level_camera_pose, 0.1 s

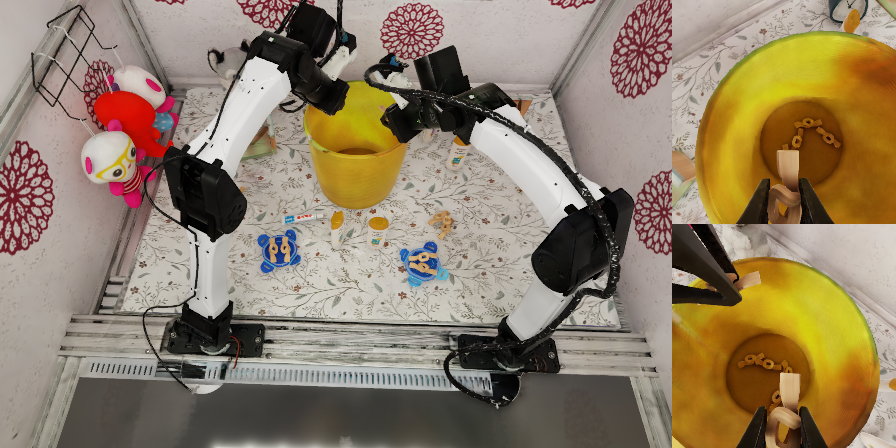R 106 612 588, -44 69 58, 76 -6 65, 19. L -7 619 638, 36 83 43, 80 -3 -61, 19. Camera 873, -1 87 49, 100 1 0
R526653397456569558576494565019 L498655410536583543580497439019

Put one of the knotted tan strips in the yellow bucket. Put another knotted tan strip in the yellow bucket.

R524652400457566561579495561042 L500654412536581547583495444035
